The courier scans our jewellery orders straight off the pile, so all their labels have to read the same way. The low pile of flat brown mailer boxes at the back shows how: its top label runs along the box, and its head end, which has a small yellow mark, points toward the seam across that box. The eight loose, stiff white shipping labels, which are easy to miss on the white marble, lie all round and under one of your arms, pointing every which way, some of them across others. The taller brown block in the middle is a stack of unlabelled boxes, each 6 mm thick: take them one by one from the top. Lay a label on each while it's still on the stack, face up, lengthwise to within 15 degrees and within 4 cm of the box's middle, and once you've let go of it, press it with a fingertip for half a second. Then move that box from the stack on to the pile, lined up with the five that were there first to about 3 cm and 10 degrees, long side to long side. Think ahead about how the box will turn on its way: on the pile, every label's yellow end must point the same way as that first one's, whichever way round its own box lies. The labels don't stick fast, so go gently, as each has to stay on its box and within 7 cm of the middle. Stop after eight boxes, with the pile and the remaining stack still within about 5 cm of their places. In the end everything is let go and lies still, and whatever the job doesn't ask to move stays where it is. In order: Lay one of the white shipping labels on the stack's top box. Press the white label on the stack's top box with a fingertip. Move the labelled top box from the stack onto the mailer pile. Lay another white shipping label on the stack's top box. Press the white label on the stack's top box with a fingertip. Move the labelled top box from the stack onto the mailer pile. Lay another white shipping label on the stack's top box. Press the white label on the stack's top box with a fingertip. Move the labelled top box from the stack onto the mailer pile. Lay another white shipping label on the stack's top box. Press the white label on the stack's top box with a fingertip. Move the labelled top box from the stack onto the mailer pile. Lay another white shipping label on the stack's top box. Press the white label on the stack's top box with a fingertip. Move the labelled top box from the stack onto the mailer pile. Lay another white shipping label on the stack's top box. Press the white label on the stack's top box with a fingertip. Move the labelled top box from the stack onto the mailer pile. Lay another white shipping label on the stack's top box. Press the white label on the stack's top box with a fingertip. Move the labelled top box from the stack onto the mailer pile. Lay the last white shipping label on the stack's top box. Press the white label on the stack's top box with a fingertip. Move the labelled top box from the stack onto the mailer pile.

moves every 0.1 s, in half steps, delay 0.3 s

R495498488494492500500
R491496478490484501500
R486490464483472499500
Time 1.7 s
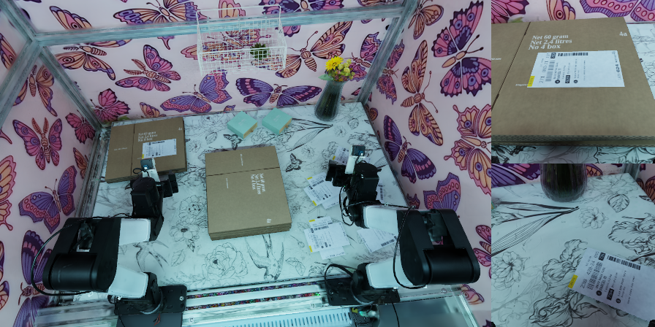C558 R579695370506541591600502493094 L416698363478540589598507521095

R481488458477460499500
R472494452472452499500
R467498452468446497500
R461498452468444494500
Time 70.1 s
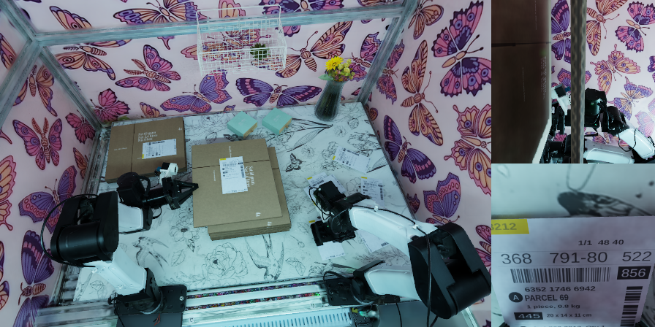C558 R561719311499600499598501520076 L460686342596504529503400504006

R500500500
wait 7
R500502500500500500514
R500504500500500500510
R500506500500500500505
R500506497
R499506499
R499506499
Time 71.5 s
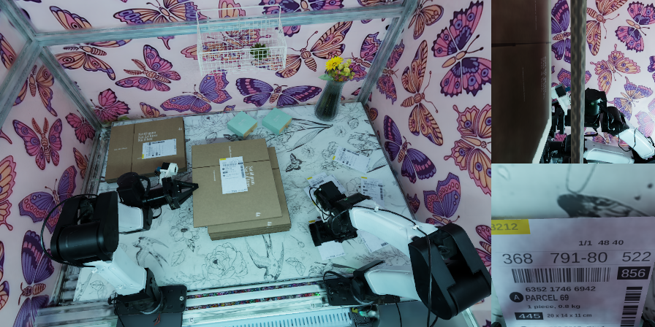C558 R561719311499600500598501520086 L460686342596504529503400504006

R500506497499500499495
R499506499499500499495
R499506499497500500494
R500506497497500500494
R500506497497500500494
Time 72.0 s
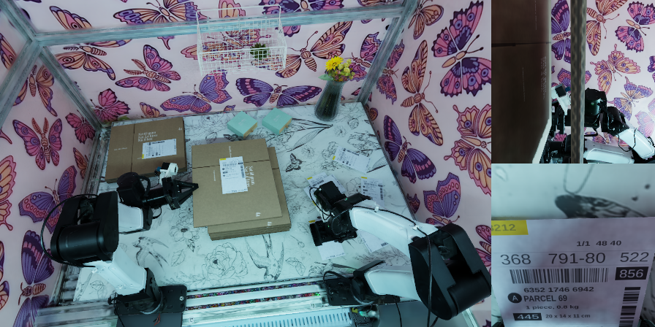C558 R561719312499600500598501520082 L460686342596504529503400504006

R499506496497500500494
R499506496497500500494
R499506496497500500495
R499506496497500500495
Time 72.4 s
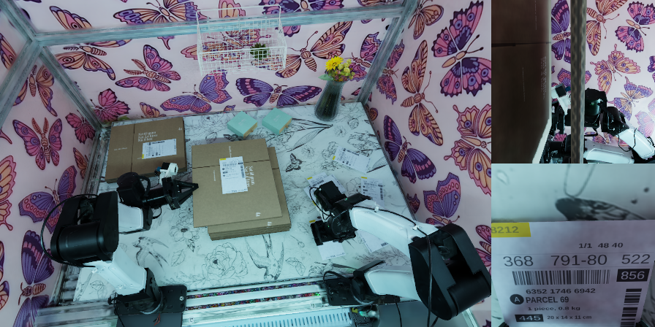C558 R561719312499600500598501520076 L460686342596504529503400504006

R499502496497500500507
R499502496
R499502496
R500502494
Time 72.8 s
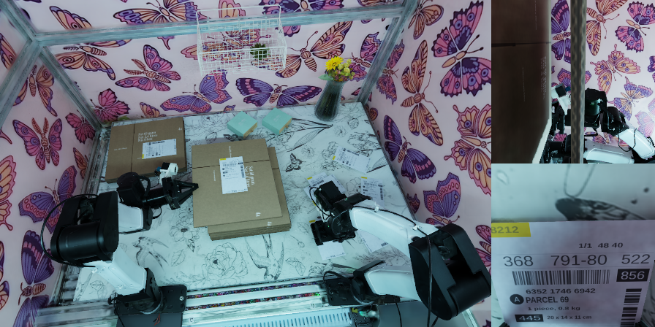C558 R561719312499600500598501520076 L460686342596504529503400504006

R502502496
R500502497
R500500500500500500500
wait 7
R500498500
R500494500
R500486500
R500476500
R499476501
R498478504
R497482506
R495484510
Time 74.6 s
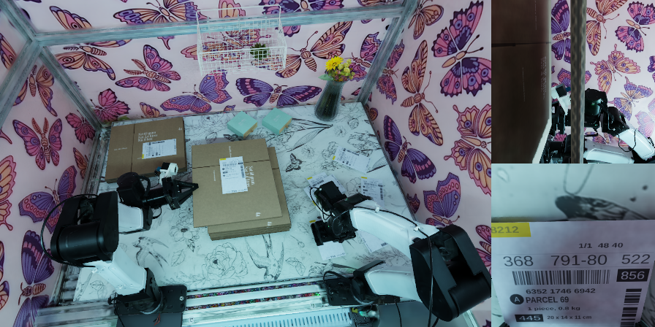C558 R561718311499600500598501520076 L460686342596504529503400504006

R495484510
R495484510
R495486510
R498492504
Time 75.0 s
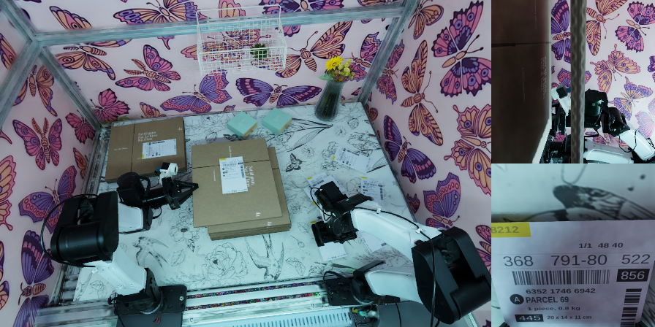C558 R561718311499600500598501520076 L460686342596504529503400504006

hold
hold
hold
hold
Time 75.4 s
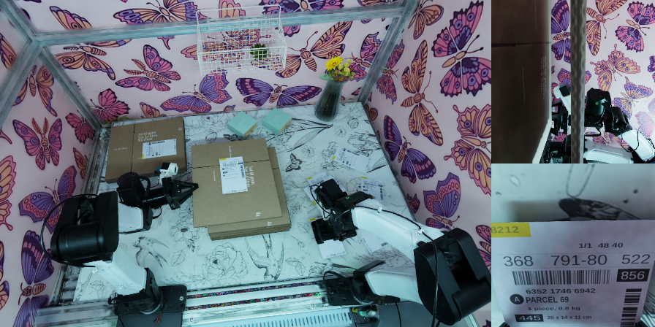C558 R561716312499600501598501520076 L460686342596504529503400504006

hold
R499484501 L490500507500492500495
R499470501 L480500513500482500495
R496442504 L465500521500470500495
R494424503 L452502525497460500495
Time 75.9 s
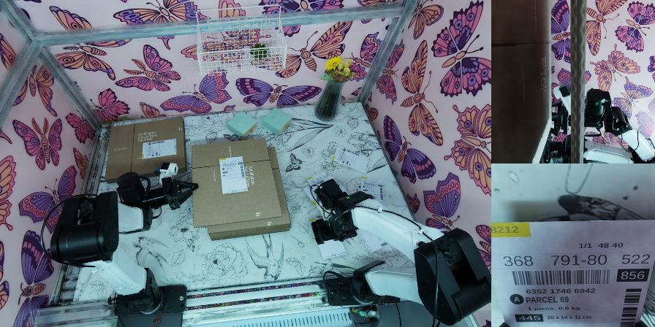C558 R561715312499600501598501520076 L459685343595503530503400503006

R496430496 L455502525499462499495
R490432493493502498500 L455500528500460500495
R486434488490504495500 L455498528500458500495
R483434494490504495500 L455498525500460500495
